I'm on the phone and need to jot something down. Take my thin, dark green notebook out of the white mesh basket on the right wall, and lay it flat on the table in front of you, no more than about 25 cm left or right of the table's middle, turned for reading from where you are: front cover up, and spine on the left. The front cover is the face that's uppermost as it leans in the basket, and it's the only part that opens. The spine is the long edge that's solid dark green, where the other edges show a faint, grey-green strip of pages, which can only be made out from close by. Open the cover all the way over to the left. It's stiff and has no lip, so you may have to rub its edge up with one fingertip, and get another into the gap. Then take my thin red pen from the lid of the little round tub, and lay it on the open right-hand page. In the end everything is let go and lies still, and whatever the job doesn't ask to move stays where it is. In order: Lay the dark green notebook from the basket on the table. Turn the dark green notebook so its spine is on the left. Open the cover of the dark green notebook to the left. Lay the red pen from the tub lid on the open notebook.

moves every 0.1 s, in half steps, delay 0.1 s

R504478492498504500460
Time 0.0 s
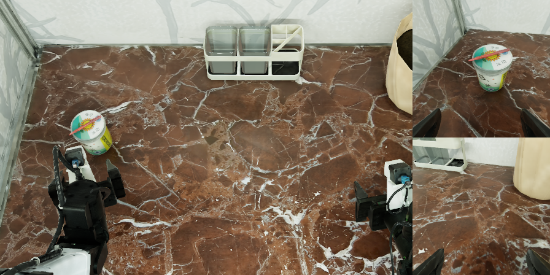C564 R570741342486541590599498517093 L417737350471542586596508528095

R505456484498508500460
R512412467498514500462
R516388455494520502483
R517384445488524503491
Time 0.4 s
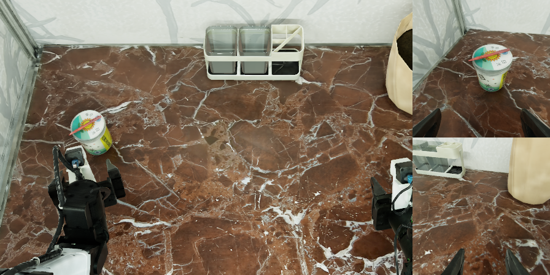C564 R571731339489539592599497513042 L417737350471542586596508528095

R521392443480526503500
R525412437470528504500
R526424430466528504500
R528424428466530502500
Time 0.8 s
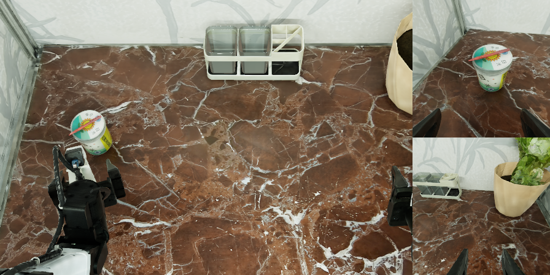C564 R572707334497535594600499504038 L417737350471542586596508528095

R530418426470530502500
R540412428472528498500
R548410427474526493500
R562410426471524490500
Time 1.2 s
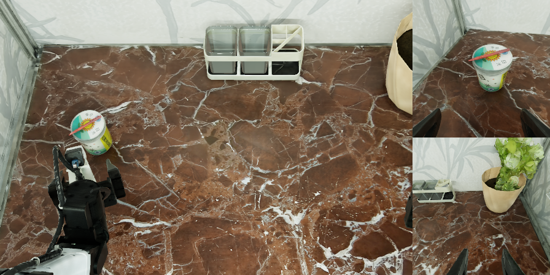C564 R576685324509543590600500490038 L417737350471542586596508528095

R570414428471520486500
R588424433469514478500
R595438439464506470500
R599456446460494464500
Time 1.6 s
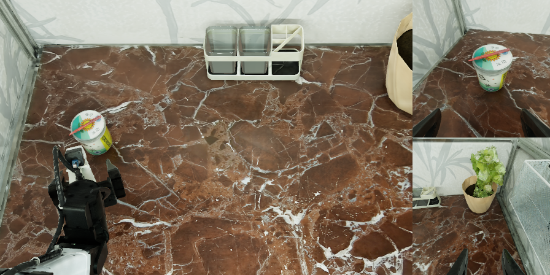C564 R590664314525546585597492476038 L417737350471542586596508528095

R598462453460480460500
R596466459460472458500
R592464467460464458500
R565470478466460466500
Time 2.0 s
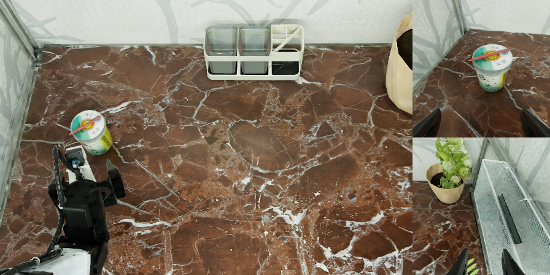C564 R612654306540554574591469474038 L417737350471542586596508528095

R545478485472462471500
R510498495481468483500
R486498497491474490500
R478498499498482496500
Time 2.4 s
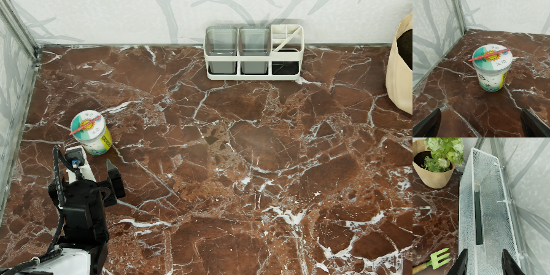C564 R624652304540560570588455488038 L417737350471542586596508528095

R482496499500488498500
R486494499500492500500
R488494499502494500500
R490492499
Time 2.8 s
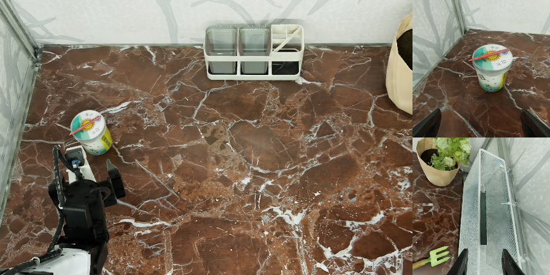C564 R622652304536560571588453495038 L417737350471542586596508528095

R494496500
hold
hold
hold
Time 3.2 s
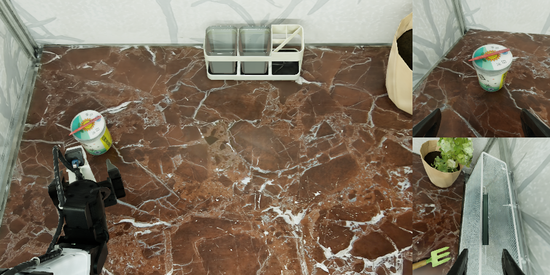C564 R621652304535560572588453496038 L417737350471542586596508528095

hold
R513518517
R526538537500504500500
R528540538
R537540544
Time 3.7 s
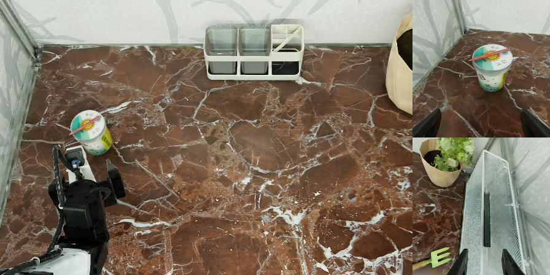C564 R621654305535560572588454496038 L417737350471542586596508528095

R543534546504508498500
R544534544504506498500
R544532542502506500500
R548512531504506506500
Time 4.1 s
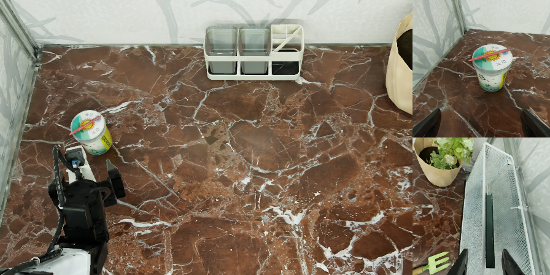C564 R625661311534561571589455496038 L417737350471542586596508528095

R549500521505504512500
R537496514505504512500
R527494511505500514500
R514504507501498514500
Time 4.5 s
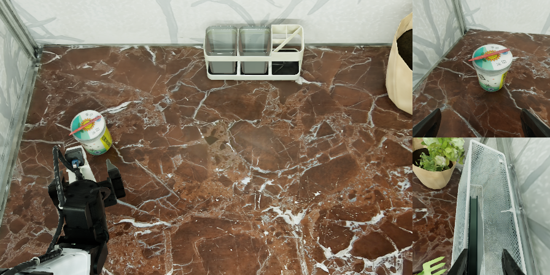C564 R632661313534561571591458493038 L417737350471542586596508528095

R518506507501498516500
R516516507499500512500
R512522507498500508500
R510528507
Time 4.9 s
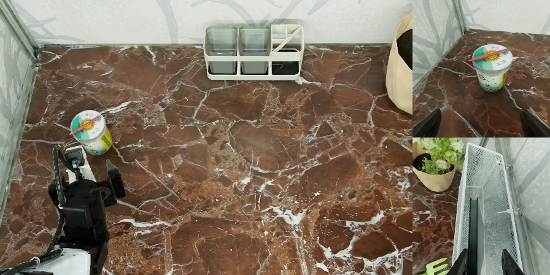C564 R634660314531562572593463493038 L417737350471542586596508528095

R510530507
R512524507
R512512507
R512506505
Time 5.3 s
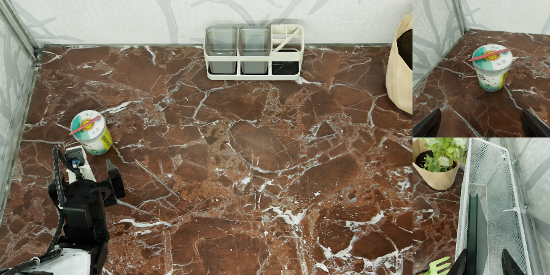C564 R634663314528564571594465494038 L417737350471542586596508528095

R512506505
R512506505
R512506505
R510506505
R508504504
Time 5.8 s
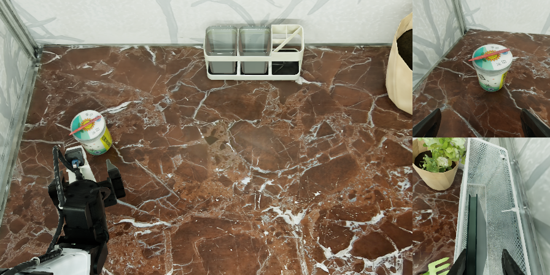C564 R634663314529564572594465494038 L417737350471542586596508528095

R504504504
R504504502
R502504502
hold
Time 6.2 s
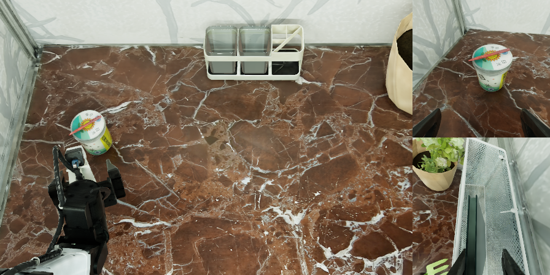C564 R635664315529563572593464493038 L417737350471542586596508528095

hold
hold
R500502500498500500461
R500502500498500502461
R500502500500500502484
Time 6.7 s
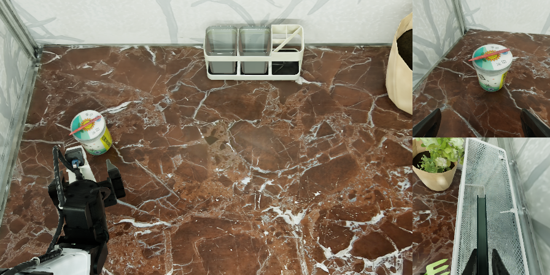C564 R635664315529563572593464493016 L417737350471542586596508528095

R500502498500500502490
R490484501498500496490
R478466501498500492490
R462428498497502480490
